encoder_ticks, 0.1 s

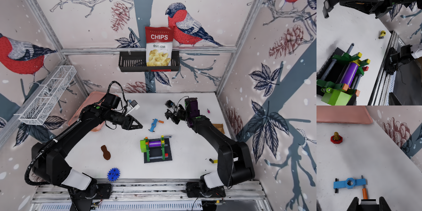R joints 14 84 56 -5 -31 -34, 382 -115 211, 56 69 -46, 83 -51 23, 21. L joints -23 87 77 -51 54 7, 262 44 255, -6 -85 -52, -69 -34 64, 37. Camera -127 -58 881, 64 0 -77, -1 -100 -1
2204,3001,2683,1996,1690,1657,21,1787,3041,2928,1469,2665,2133,37

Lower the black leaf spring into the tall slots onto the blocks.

2247,2974,2640,2215,1490,1920,0,1842,3033,2906,1515,2805,2408,38
